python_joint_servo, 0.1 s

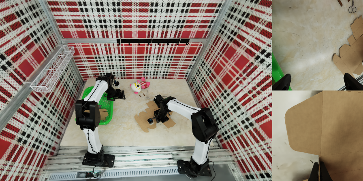R joints 33 112 80 -59 -9 -91, 284 -91 44, -10 12 -99, 84 55 -2, 2. L joints -2 109 97 -68 23 -2, 399 227 149, 15 -38 -91, -7 -92 37, 87. Camera -119 70 855, 66 3 -75, 7 -100 2
right.servo_j([0.578, 1.949, 1.388, -1.031, -0.153, -1.590])
right.gripper.move(0.002)
left.servo_j([-0.035, 1.905, 1.699, -1.183, 0.395, -0.029])
left.gripper.move(0.087)

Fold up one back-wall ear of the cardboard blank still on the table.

right.servo_j([0.664, 2.058, 1.503, -1.149, -0.123, -1.930])
right.gripper.move(0.000)
